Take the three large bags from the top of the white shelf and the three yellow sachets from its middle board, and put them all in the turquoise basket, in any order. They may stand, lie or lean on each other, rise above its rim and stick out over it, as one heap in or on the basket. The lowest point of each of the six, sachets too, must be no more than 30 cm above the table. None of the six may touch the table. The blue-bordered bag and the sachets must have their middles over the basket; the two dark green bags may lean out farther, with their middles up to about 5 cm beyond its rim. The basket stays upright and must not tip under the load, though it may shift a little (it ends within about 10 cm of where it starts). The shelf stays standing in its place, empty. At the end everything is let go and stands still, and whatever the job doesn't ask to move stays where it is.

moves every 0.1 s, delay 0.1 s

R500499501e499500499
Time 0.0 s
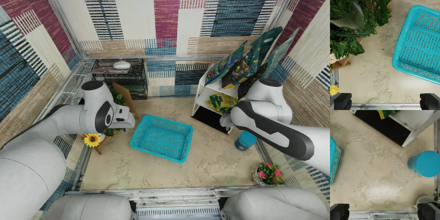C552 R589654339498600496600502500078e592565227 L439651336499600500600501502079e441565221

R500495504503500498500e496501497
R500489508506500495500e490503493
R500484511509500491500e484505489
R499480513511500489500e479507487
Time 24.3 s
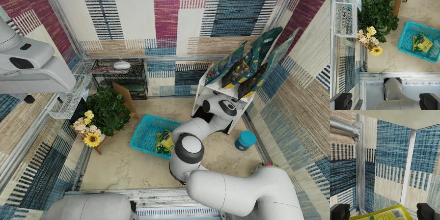C552 R621667414584521551553491416077e520635297 L420571312500600500600500503078e441571210

R505506506497499500500
R498509501494499500500
R498510499493499501500e503486502
R501505499496500501500
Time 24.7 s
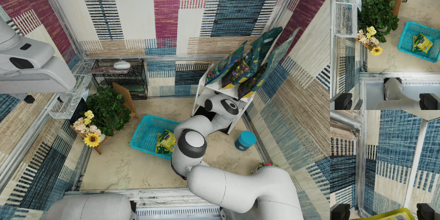C552 R622670416583524551555485418077e522634300 L420571312500600500600500503078e441571210

R502504500497500500500
R501507501496499499500
R500509501494499500500
R500509501495499501500e504489505
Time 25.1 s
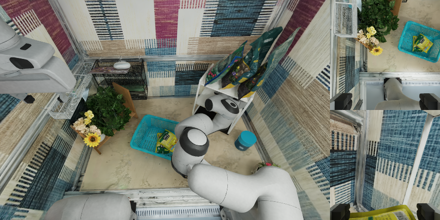C552 R622671416583526550555481419077e522631301 L420571312500600500600500503078e441571210

R500508501497499501500
R500507500
R500506500
R500506500
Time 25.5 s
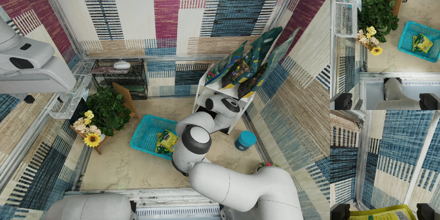C552 R622671416582527550556479420077e523629301 L420571312500600500600500503078e441571210

R500505500
R500505500
R500505500
R500505500
R496505497
R493505495
R488505492498500502500
R486506490498501503500
R487505490498501503500
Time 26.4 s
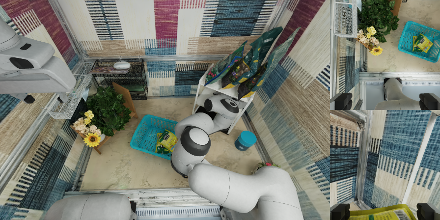C552 R619672414582529550556480420077e522628299 L420571312500600500600500503078e441571210

R489505491498500502500
R490505491498500502500
R489504491498500503500
R488504490498500503500
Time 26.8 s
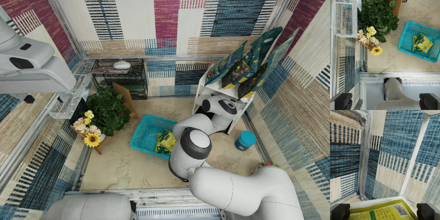C552 R615672411581532550557480420077e520624295 L420571312500600500600500503078e441571210

R488504491498500502500
R488504491498501502500
R488504491498501502500
R487504491498500503500
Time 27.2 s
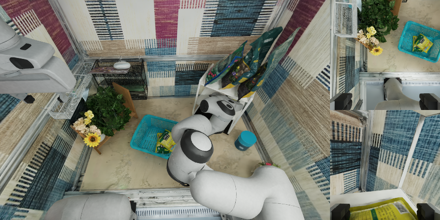C552 R611672408580535549557480420077e519620291 L420571312500600500600500503078e441571210

R488505490498500503500
R488505490497500503500
R488505490497500502500
R487505490498500503500
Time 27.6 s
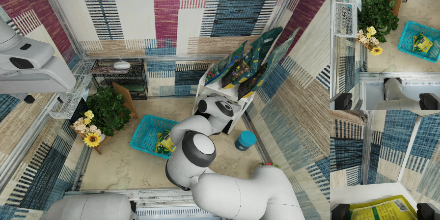C552 R606672405579539548558480421077e519616287 L420571312500600500600500503078e441571210

R487506490498500503500
R487506490498501503500
R487506490498501502500
R487506490498500502500
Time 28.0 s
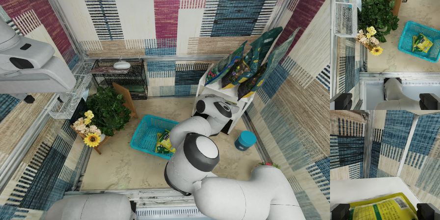C552 R602672402578541547558480421077e519612283 L420571312500600500600500503078e441571210

R487507490498500503500
R487507490497500504500
R486507490497500503500
R486507489498500503500
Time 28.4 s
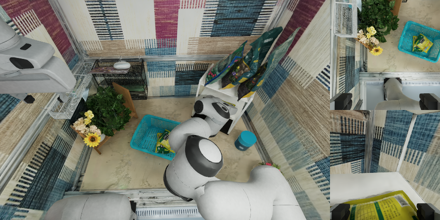C552 R598672399576545547559481422077e519609279 L420571312500600500600500503078e441571210

R486507489498500503500
R487507489498500503500
R486507489497500503500
R491490492504504504500
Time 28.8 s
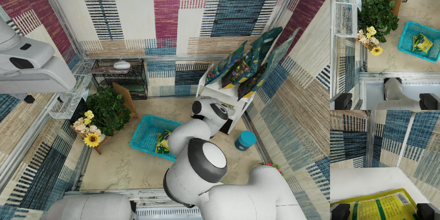C552 R594672396575547547560482422077e519606274 L420571312500600500600500503078e441571210

R495474495511508506500
R488477490508504500500
R480492483502500493500
R473505477500498490500
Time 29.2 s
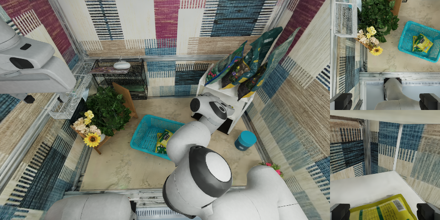C552 R589666392576544547556489418077e518607265 L420571312500600500600500503078e441571210

R473502478501499490500
R475501482499496491495
R476502485497495491495
R485502490498496494494
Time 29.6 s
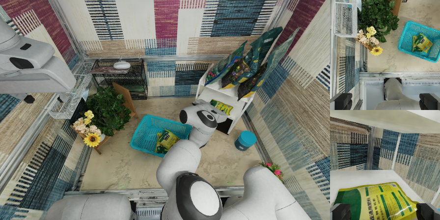C552 R577667384579534551559480422066e514614252 L420571312500600500600500503078e441571210

R487502493497496494490
R487502497495494494490
R485503496496493494495
R489502495497495496505
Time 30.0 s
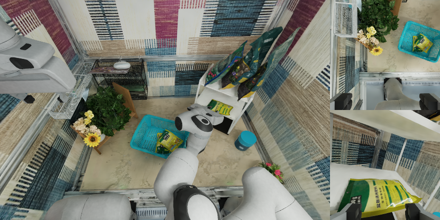C552 R571668382577530556563471428059e515616246 L420571312500600500600500503078e441571210

R496500497480491485500
R500500500463486473500
R501499502457485470500
R501498503458485470500
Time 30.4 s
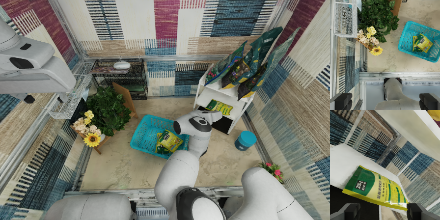C552 R570668380577529557556425463054e517611245 L420571312500600500600500503078e441571210

R500499502458485470500
R500499501458485469500
R500502501476492483500e506487507
R500505502494498496500
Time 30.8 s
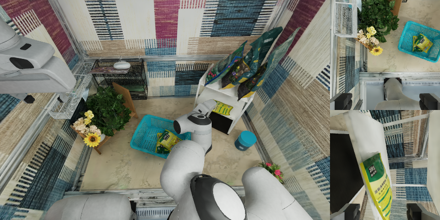C552 R571668381577530556524404518054e520602249 L420571312500600500600500503078e441571210

R500509501
R500510500
R500507501
R500507502
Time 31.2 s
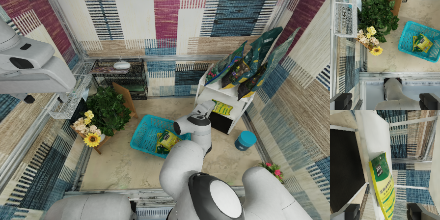C552 R571671380577529557523404518054e519603250 L420571312500600500600500503078e441571210

R500506502
R500503501
hold
hold
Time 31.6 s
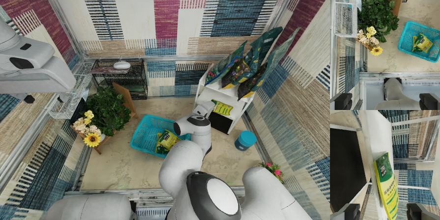C552 R571673381577529557523404518054e519604251 L420571312500600500600500503078e441571210

hold
R511503506
R520506510
R519506510
R513506508
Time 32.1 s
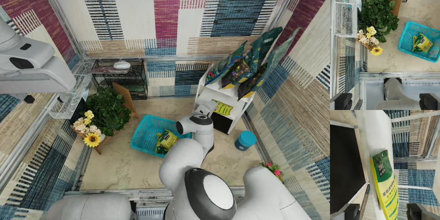C552 R577675384577530556523404518054e518606254 L420571312500600500600500503078e441571210

R508503506
R511505507
R510504506
R506503505
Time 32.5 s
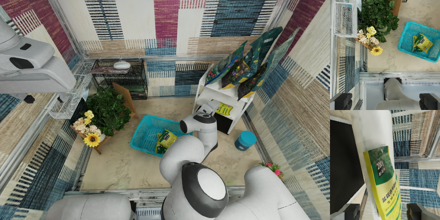C552 R581676386577529556523404518054e516608259 L420571312500600500600500503078e441571210

R503502504
R505503505
R506504506
R506503506
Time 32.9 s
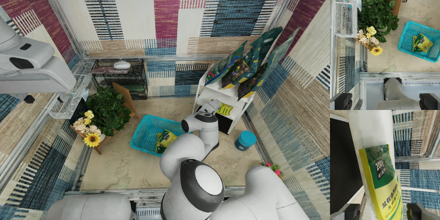C552 R582677387577529557523404518054e516610261 L420571312500600500600500503078e441571210

R505502505
R503502503501500500495
R501502501501500500495
R499501500500500500490
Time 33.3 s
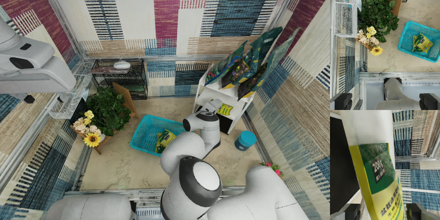C552 R584677388577529557523404517043e515611263 L420571312500600500600500503078e441571210

R500500500500500500490
R500500500500500500490
R500500500500500500490
R500501500500500500495
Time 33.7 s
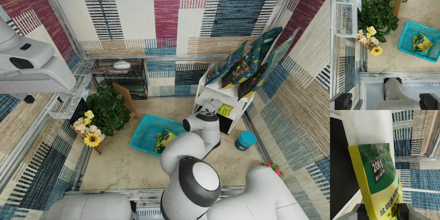C552 R584677388577529557523404517029e515611263 L420571312500600500600500503078e441571210

R500500500500500500490
R500500500500500500490
R500500500500500500490
R500500500500500500492
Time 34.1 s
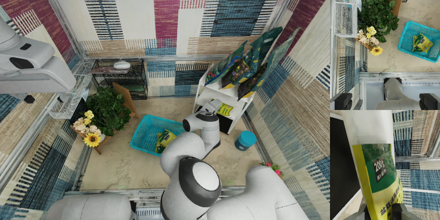C552 R584677388577529557523404517017e515611263 L420571312500600500600500503078e441571210

R500500500500500500495
R500500500500500500495
R500500500500500500505
hold
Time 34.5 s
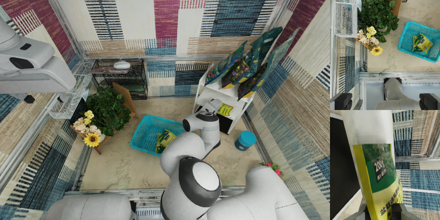C552 R584677388577529557523404517016e516609262 L420571312500600500600500503078e441571210

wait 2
R494489496
R488478491500501501500
R479473484499504503500
R476477479498506505500
R474485480497507507500
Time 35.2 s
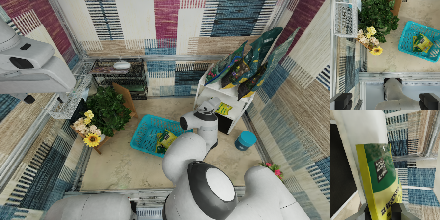C552 R576670383578533553529406517016e521600256 L420571312500600500600500503078e441571210

R474485482497507507500
R472489484497508507500
R470491485497508507500
R468496488497508507500
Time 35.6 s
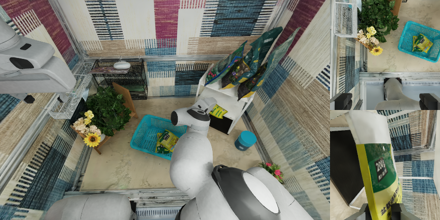C552 R565665376579543544540410517016e529589250 L420571312500600500600500503078e441571210

R467498489497508508500
R466501492497508508500
R466502492497508507500
R467504493497508507500
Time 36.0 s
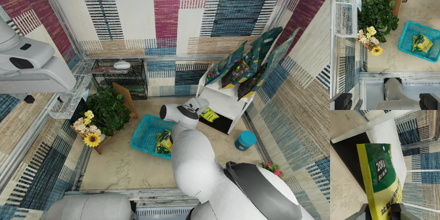C552 R551666372578554533552416515016e533584251 L420571312500600500600500503078e441571210

R466505494497508507500
R466504495497508508500
R466504494497508508500
R466504494497508508500
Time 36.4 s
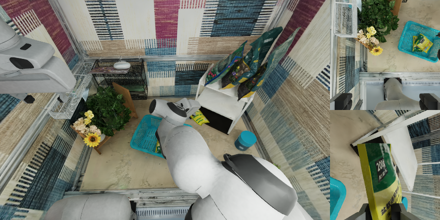C552 R537668369574563522563423511015e533584255 L420571312500600500600500503078e441571210

R466505494497508507500
R466504494497508507500
R465504494497508507500
R466504494497508507500
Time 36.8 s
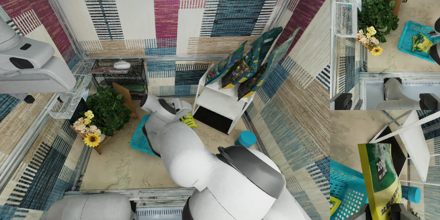C552 R523670366568572512572431506015e532585259 L420571312500600500600500503078e441571210

R465505495497507507500
R466505495497507508500
R465505494497508508500
R466504494497508507500
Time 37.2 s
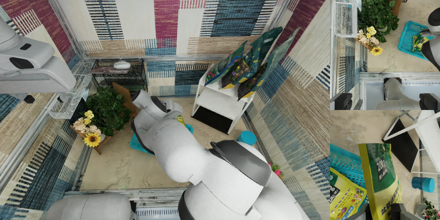C552 R509672364560580502580440500015e530587263 L420571312500600500600500503078e441571210

R465505494497507507500
R465505494497507507500
R465505493497508508500
R468504495497507507500
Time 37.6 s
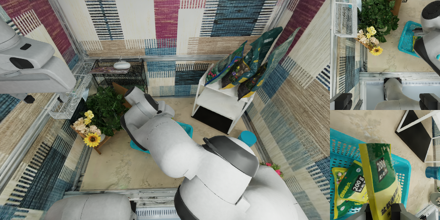C552 R495674361551586493585448493015e528590267 L420571312500600500600500503078e441571210

R473504496497506506500
R479503496498504504505
R487501498499502502500
R489501498499502502500
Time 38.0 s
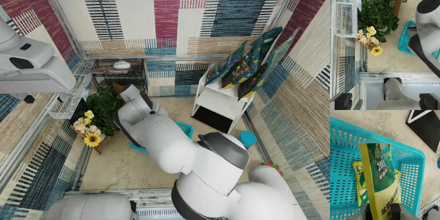C552 R487675359545588488588454488015e526593271 L420571312500600500600500503078e441571210

R489502498498503503500
R489502498498502503500
R491501498499501502500
R491501498499501501500
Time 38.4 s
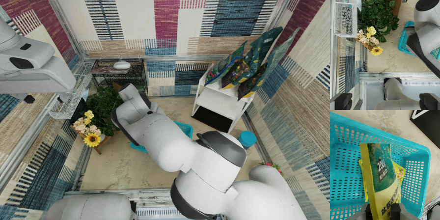C552 R483675358542590485589456486015e526594272 L420571312500600500600500503078e441571210

R491502498499502502500
R492502499
R492501499499501502500
R494500499
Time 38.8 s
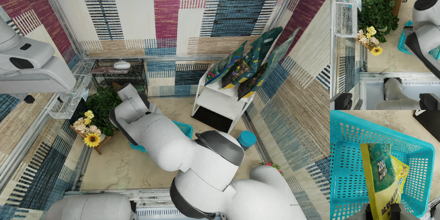C552 R480676358539590484590458484015e526594273 L420571312500600500600500503078e441571210

R498501499
hold
hold
hold
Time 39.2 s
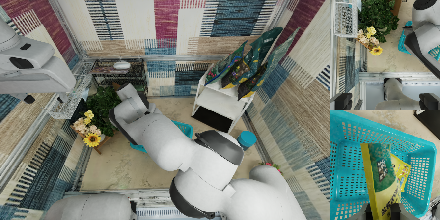C552 R480676358539590483590458484014e525595273 L420571312500600500600500503078e441571210

hold
R499513499499503504500
R500525499499506508500
R503534500499507509500
R503533499499506509500
R500528498498504507500
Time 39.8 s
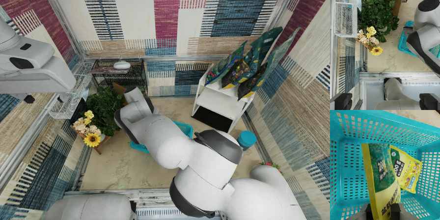C552 R480688357527594478592468477014e525595274 L420571312500600500600500503078e441571210

R501528499499503505500
R501525500
R500523500
R500516499500500500540
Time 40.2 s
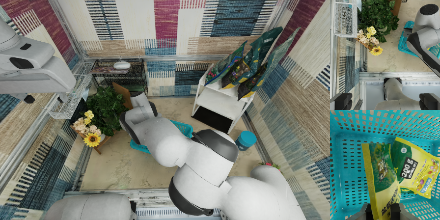C552 R480695357522595477593472475014e524597275 L420571312500600500600500503078e441571210

R500514500500500501540
R502510501500500500529
R500498500500500501507
R500497499
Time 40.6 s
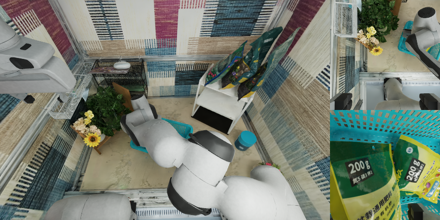C552 R480699357522595477593473475056e523599275 L420571312500600500600500503078e441571210

hold
hold
hold
hold
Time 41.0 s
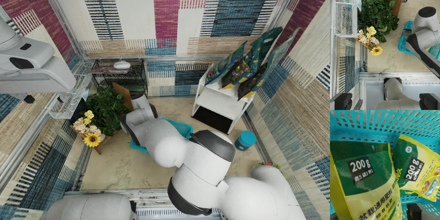C552 R480699357522595477593473475054e524597275 L420571312500600500600500503078e441571210

R496487502
R491474504
R492454502
R497446500
R501444499499500499505
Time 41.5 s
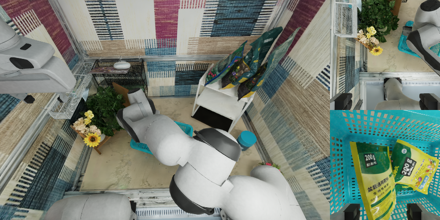C552 R478683358521595477593473475054e527594275 L420571312500600500600500503078e441571210

R500446499500500499505
R500469500
R500491499
R501506500
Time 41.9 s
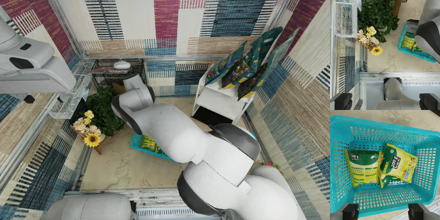C552 R478669358522595477593472475057e531588274 L420571312500600500600500503078e441571210

R499504500
R498498500
hold
hold
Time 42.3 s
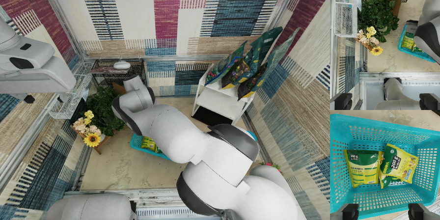C552 R478670358522595477593472475057e531588274 L420571312500600500600500503078e441571210

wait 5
R502498502e500500500
R506492508503502500500e501498498
R513482516506504500500e503495494
R520471523510505499500e505491490
